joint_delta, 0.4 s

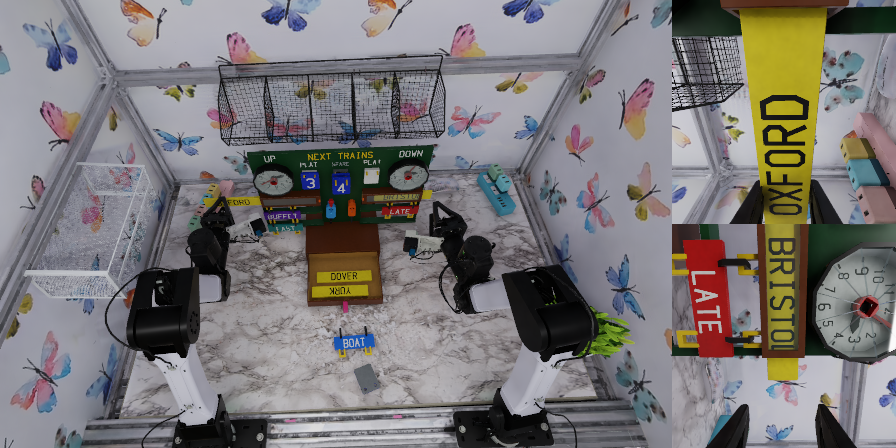R joints 9 108 37 70 -4 -90, 470 -217 171, 97 23 0, 0 -1 100, 48. L joints 3 114 48 65 3 90, 519 326 172, 100 0 -1, -1 0 -100, 29. Camera -89 36 945, 57 0 -82, -3 -100 -2

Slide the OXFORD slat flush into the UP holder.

R500500500500500500501 L486501499501488500488
